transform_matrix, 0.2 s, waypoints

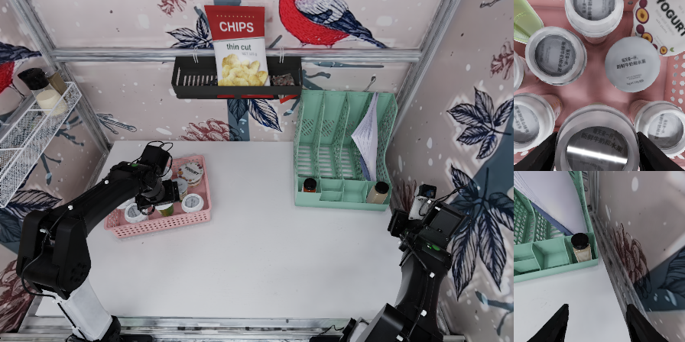R 301 -478 187, 77 -24 -59, -30 -95 0, 54. L 398 237 114, 33 8 -94, 25 -97 0, 72. Camera -110 -65 877, 64 0 -77, 1 -100 0
right matrix: 0.560 -0.302 0.771 0.301 -0.181 -0.953 -0.241 -0.478 0.808 -0.005 -0.589 0.187; gripper: 0.054
left matrix: 0.909 0.249 0.334 0.398 0.235 -0.969 0.082 0.237 0.344 0.004 -0.939 0.114; gripper: 0.072

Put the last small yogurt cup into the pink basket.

right matrix: 0.561 -0.302 0.771 0.301 -0.182 -0.953 -0.240 -0.478 0.808 -0.006 -0.589 0.187
left matrix: 0.901 0.265 0.342 0.400 0.247 -0.964 0.095 0.241 0.355 -0.001 -0.935 0.114; gripper: 0.068
